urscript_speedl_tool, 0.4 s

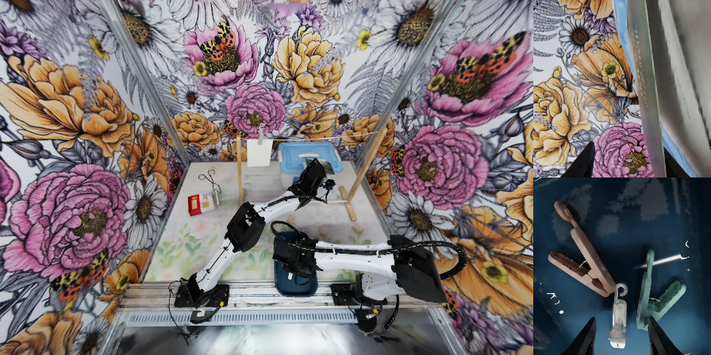R 113 765 161, -5 100 8, 95 7 -30, 46. L 223 561 565, 26 11 96, -37 93 -1, 53. Camera 795, 0 76 65, 100 0 0

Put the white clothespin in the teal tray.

speedl(in_tool([0.005, -0.008, -0.090, 0.00, 0.01, 0.00]), a=5) # right
rq_move(131) # right
speedl(in_tool([-0.072, -0.001, -0.028, 0.00, 0.01, -0.03]), a=5) # left
rq_move(110) # left
